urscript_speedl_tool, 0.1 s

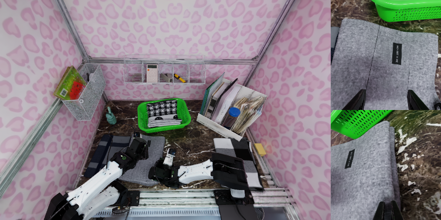R -28 835 314, -23 59 78, 86 50 -12, 9. L -143 781 352, 10 79 61, 99 -13 1, 56. Camera 882, 0 76 65, 100 1 0

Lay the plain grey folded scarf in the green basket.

speedl(in_tool([0.033, 0.024, -0.035, 0.02, 0.09, -0.03]), a=5) # right
rq_move(255) # right
speedl(in_tool([-0.022, 0.009, -0.002, -0.23, -0.01, -0.09]), a=5) # left
rq_move(101) # left
